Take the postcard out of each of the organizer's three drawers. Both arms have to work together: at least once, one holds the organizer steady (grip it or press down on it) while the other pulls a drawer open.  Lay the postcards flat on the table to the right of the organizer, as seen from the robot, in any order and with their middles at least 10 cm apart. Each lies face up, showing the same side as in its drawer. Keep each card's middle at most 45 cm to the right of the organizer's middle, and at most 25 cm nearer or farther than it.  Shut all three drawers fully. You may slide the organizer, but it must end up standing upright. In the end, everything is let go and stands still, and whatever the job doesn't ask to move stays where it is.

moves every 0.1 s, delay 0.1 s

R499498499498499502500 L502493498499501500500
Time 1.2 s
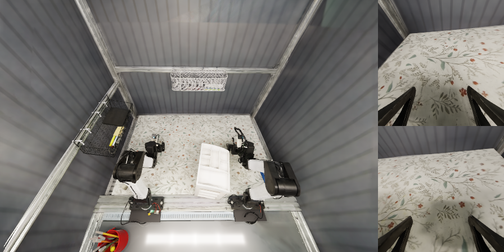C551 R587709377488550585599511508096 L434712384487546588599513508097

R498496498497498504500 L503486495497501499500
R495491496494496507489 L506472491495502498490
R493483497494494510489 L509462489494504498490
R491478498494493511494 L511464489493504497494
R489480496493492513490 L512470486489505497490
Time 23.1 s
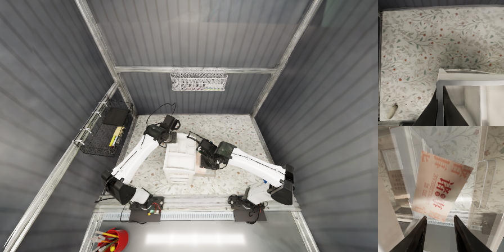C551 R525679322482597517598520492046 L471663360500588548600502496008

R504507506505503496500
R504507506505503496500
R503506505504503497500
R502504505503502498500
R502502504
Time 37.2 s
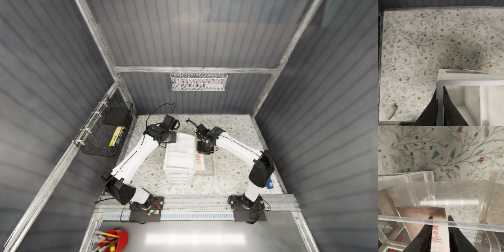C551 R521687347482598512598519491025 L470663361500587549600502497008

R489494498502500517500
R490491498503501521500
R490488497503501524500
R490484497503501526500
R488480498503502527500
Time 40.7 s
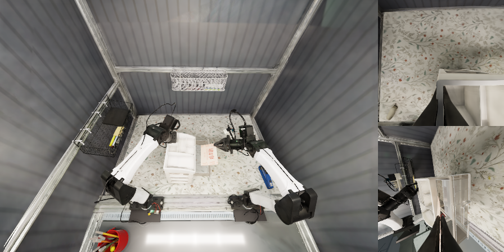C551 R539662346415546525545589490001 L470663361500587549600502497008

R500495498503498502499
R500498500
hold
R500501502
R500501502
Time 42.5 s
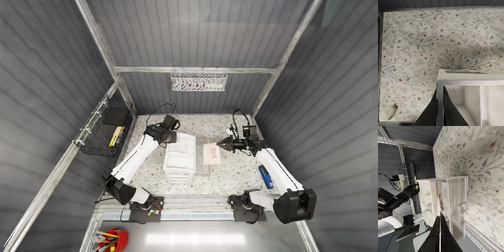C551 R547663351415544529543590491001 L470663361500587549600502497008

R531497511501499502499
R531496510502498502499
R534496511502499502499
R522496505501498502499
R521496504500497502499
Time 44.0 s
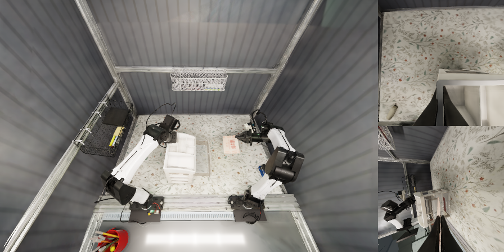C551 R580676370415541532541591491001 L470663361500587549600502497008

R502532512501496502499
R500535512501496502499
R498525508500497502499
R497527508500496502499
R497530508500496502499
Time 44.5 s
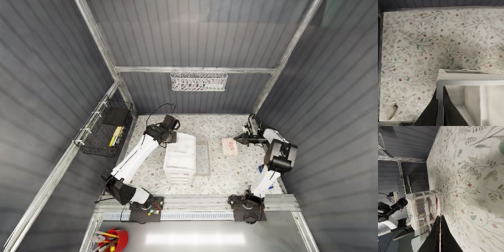C551 R582689375414541530541591494001 L470663361500587549600502497008

R497539510499495502499
R496529507499496502499
R495526509500496502499
R495522509501496501499
R495525510500495502499
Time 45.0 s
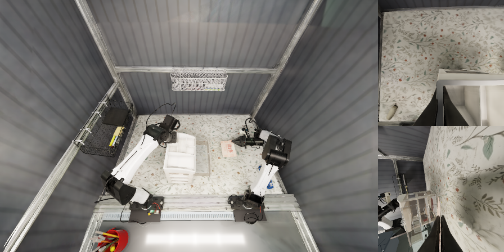C551 R583703379413540527541591496001 L470663361500587549600502497008

R494522507498496502499
R494518505498496502499
R494512503499497502499
R494510503499497501499
R494510502498497502499
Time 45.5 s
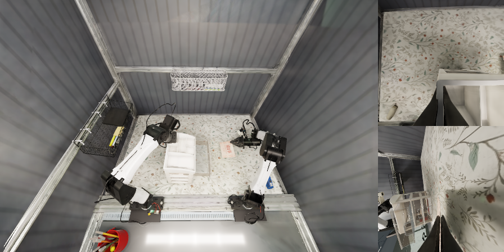C551 R583712382412540525541591498001 L470663361500587549600502497008

R493509501497497502499
R494507500497498502499
R493506499496498502499
R493506499496498502499
R493508500496498502499
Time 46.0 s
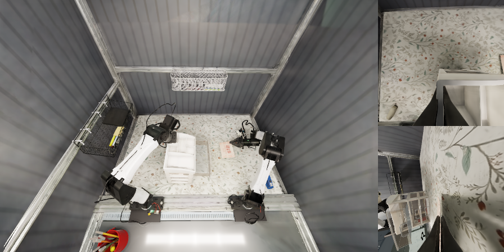C551 R583715383412540524541591499001 L470663361500587549600502497008

R493507499496498502499
R493504498496498502499
R493500498497498502499
R493499498497498502499
R493500497496498502499
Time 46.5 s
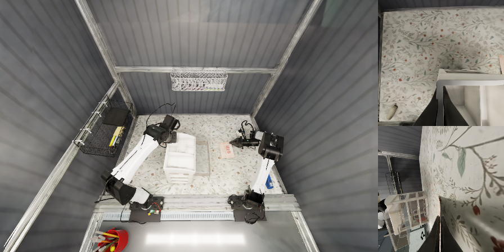C551 R583717384411540524541591500001 L470663361500587549600502497008

R493500497496498502499
R494500496495499502499
R496499495496499502499
R498499496497500501499
R499499498
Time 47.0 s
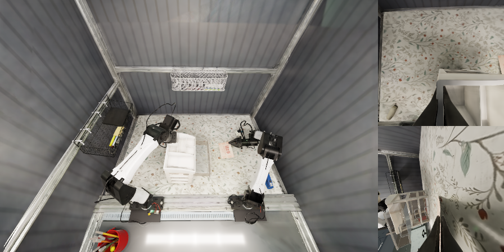C551 R582717383410539521540592498001 L470663361500587549600502497008

hold
R500500500499500500525
R500500500499500500525
R500500500500500500518
hold
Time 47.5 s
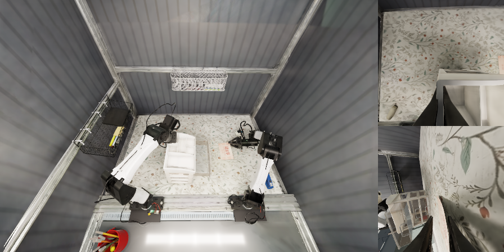C551 R581717383410539521539592497025 L470663361500587549600502497008

hold
hold
R507499500
R514499498
R523498496
R530498492
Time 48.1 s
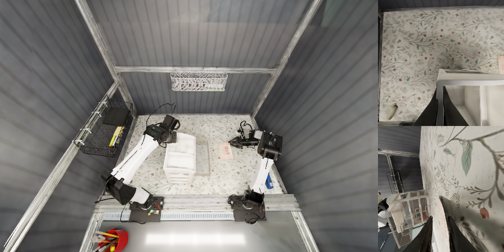C551 R583716383410539521539592498025 L470663361500587549600502497008

R527496488
R518494484
R498488478497496500500
R484482474497495500500
R469471466497494500500
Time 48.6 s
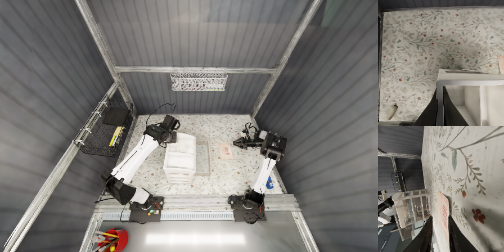C551 R589715379409536521536593496025 L470663361500587549600502497008

R459458462499493500500
R455450463501494499500
R455450464501495500500
R456453465500497502500
R456456467499497503500
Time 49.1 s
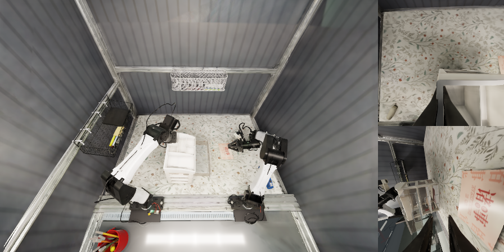C551 R570699364407536511536593497025 L470663361500587549600502497008

R457458467499498503500
R457458468499498503500
R459464474499499503500
R462470481499500503500
R473481490498502503500
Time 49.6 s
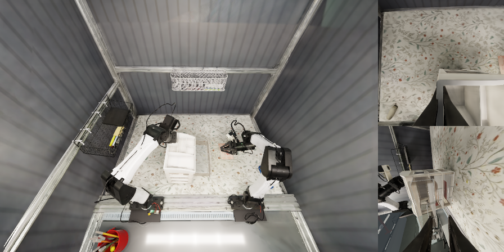C551 R551684351406534504534594499025 L470663361500587549600502497008

R473489498499503502500
R471493503500503502500
R465494504501503501500
R464492507503503501500
R465492511505504501500
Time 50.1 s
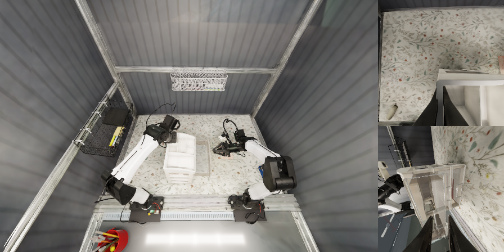C551 R538683347405533500533594493025 L470663361500587549600502497008

R466493514506505500500
R466494514506506499500
R465493514506506499500
R467493514507506500500
R471493514507506500500
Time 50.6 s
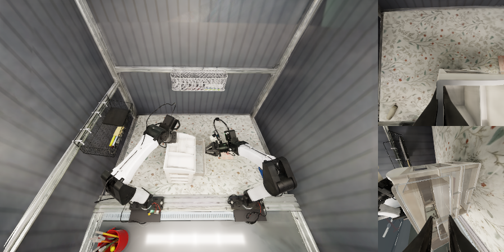C551 R523683348406533498533594493025 L470663361500587549600502497008

R476495514507506500500
R485497514506506500500
R488497514506506500500
R489496514506506501500
R488495513507505501500
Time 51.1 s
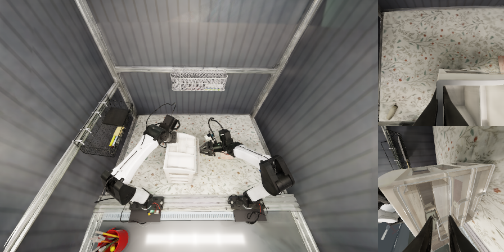C551 R516683348406534500534594492025 L470663361500587549600502497008

R488495512507505501500
R490494512507505501500
R490494512507505501500
R490494512507504501500
R491493512507504501500
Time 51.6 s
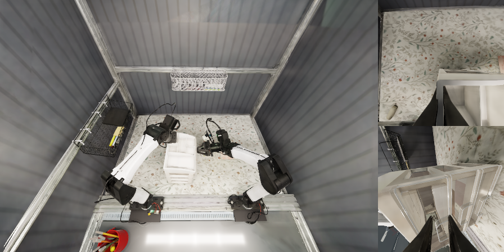C551 R512684348406534500534594491025 L470663361500587549600502497008

R494492512508504501500
R496490513508504502500
R497488514509504502500
R497488513509504502500
R497488513509504502500
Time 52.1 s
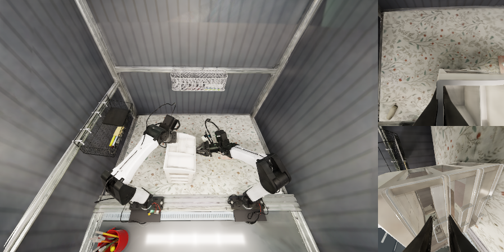C551 R512684349406535501535593491025 L470663361500587549600502497008

R497489511508503502500
R498490508506502502500
R498492505504501502500
R499495502
R500497500
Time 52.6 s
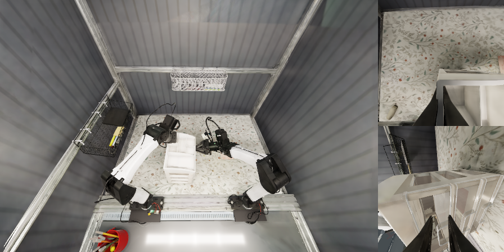C551 R511682352406534506533594496025 L470663361500587549600502497008

hold
hold
hold
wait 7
R498500498
R496501498
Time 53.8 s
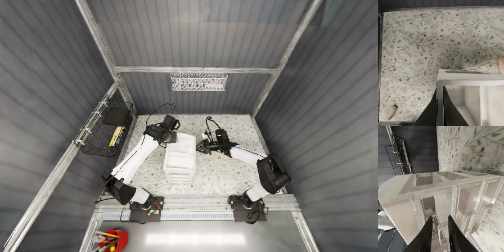C551 R511682352406533506533594497025 L470663361500587549600502497008

R495501499
R493502499
R500500500
hold
hold
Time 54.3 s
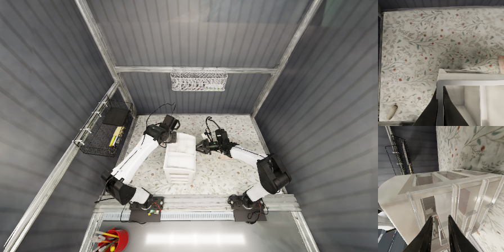C551 R511682352406533506533594496025 L470663361500587549600502497008

hold
hold
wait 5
R507501500
R514501500
R522503498
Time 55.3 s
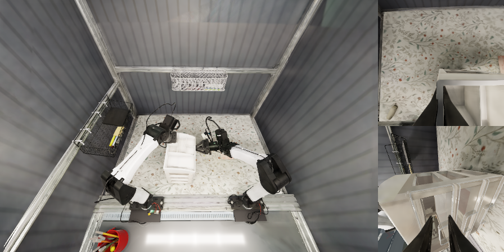C551 R511682351406533505533594497025 L470663361500587549600502497008

R528506497
R522516487
R515528478497499499500
R507538470496499499500
R503536472
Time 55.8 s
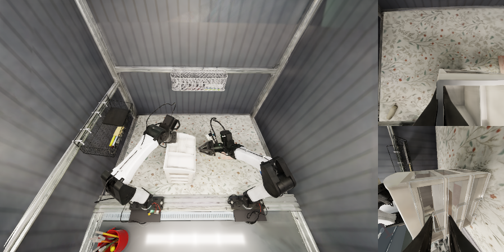C551 R519686348406534506533594496025 L470663361500587549600502497008

R500527476
R499519483
R499515488503502501500
R500515490502503500500
R501514493501503499500
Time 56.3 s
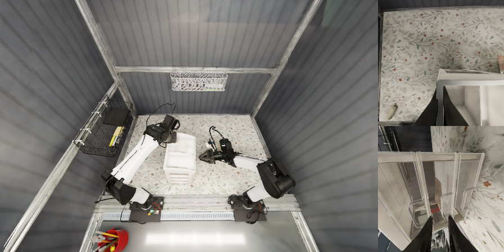C551 R518695339405533503533595497025 L470663361500587549600502497008

R499512495500504499500
R498511496500504499500
R497513494499503499500
R499513496498504499500
R498511498497504499500
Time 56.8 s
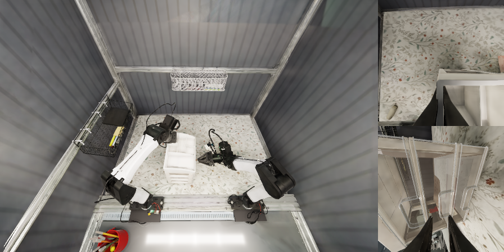C551 R516696337405531504531595500025 L470663361500587549600502497008

R496511500497504498500
R496511500497503498500
R498513501496503497500
R500512502496504497500
R501511502496504497500
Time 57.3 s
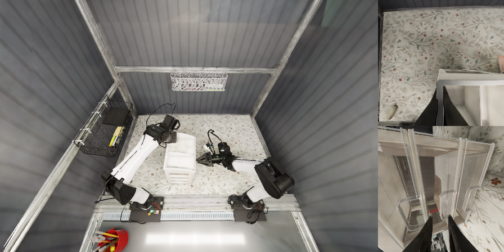C551 R515696336405531504531595500025 L470663361500587549600502497008

R501511502497503498500
R501510502497503498500
R501509501497503498500
R502507500498502499500
R502505498
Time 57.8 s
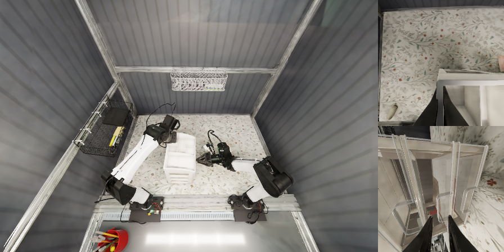C551 R515697337406533506533595497025 L470663361500587549600502497008

R501504498
R501503499
hold
R498500499
R495500499
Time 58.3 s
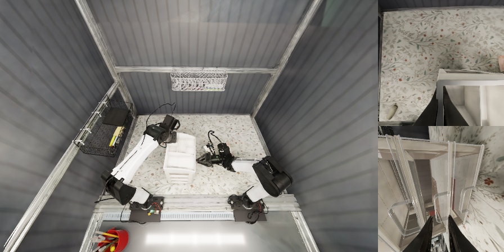C551 R515698337406533506533594497025 L470663361500587549600502497008

R493500498
R491500499
R491499501
R491498502
R490496503
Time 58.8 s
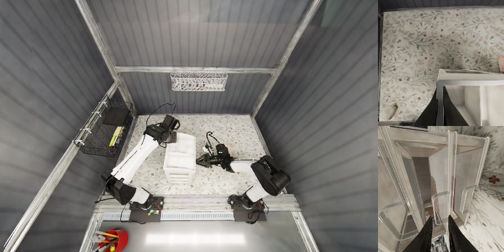C551 R512700335406534505534594496025 L470663361500587549600502497008

R489494504
R489493504
R488493505
R488493506
R488493506
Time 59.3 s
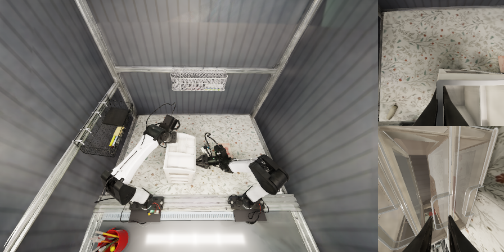C551 R509700335406534505534594495025 L470663361499587549600502497008

R490493506
R500500500500500500500
R500500500
hold
hold
R500500501500500500474
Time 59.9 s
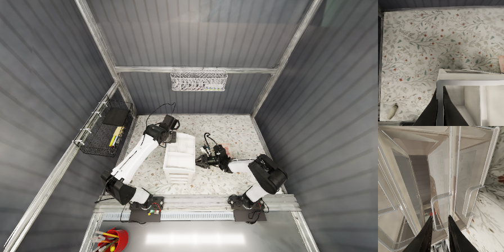C551 R509700335406534505534594495025 L470663361499587549600503497008

R500500501500500500474
R502506499498501497490
R503509499496502496500
R503509499496502496500
R503509499497502496500
R511507499498502497496
R519503500500502497496
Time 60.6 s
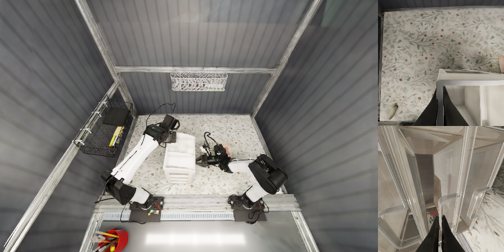C551 R508698335405531504531595498004 L470663361499587549600502497008

R533503498
R543504498
R536505498 L497499500
R537504498 L495498500
R540503499 L495498500
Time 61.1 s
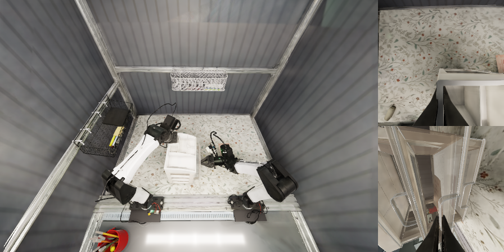C551 R520698334406532505532595498004 L472664360501588548600501496008

R537503498 L496498500
R536503498 L497498500
R537502498 L497498500
R536502498 L497498499
R532501499 L497498499
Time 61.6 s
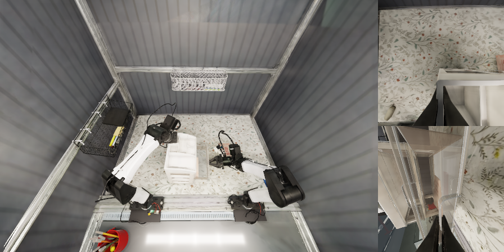C551 R535698334405532505532595498004 L472664360501588548600501496008

R524501499 L497498500
R518501499 L497498500
R510500500 L497498500
R506500500 L498498499
R503500501500500500516 L498498500
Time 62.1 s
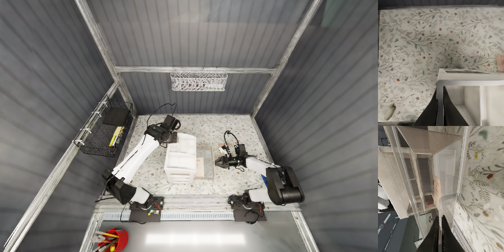C551 R541698333406532505532595498004 L471664360501588548600501496008

R502500502500500500516 L498498500
R501499503501500500513 L498498501
R500494505504499502500
R500493506505500503500
R500494506504500503500
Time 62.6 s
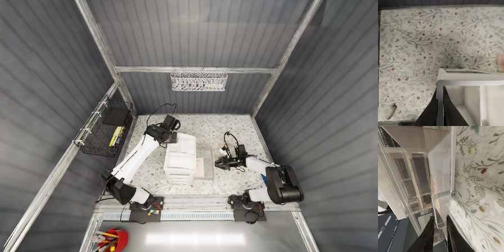C551 R542700332406535504535593494019 L471663360501588548600501496008

R504492507504500500500
R508491507504499498500
R511485508503499492500
R512484505502500488500
R506478500501501482500
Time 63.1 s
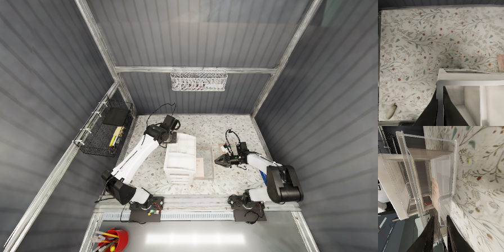C551 R545697336409541507540591497019 L471663360500588548600502496008

R502473497501502478500
R496471498501504475500
R492474499499505474500
R490485499498508473507
R489492501498510472507
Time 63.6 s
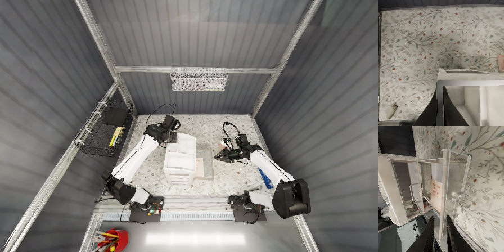C551 R543685337424565510565576503022 L471663360500588548600502496008

R487498504500511472506
R486499507502512472500
R485503511503513472505
R484505512503513472500
R485508512504513474506
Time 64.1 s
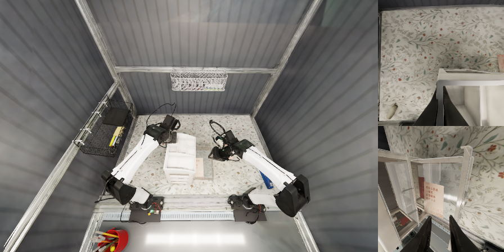C551 R534685337452586514587549501031 L471663360500588548600502496008

R486508512506513477500
R488515510506511481508
R489518509506510485506
R493513508505508491500
R493510508505507495507
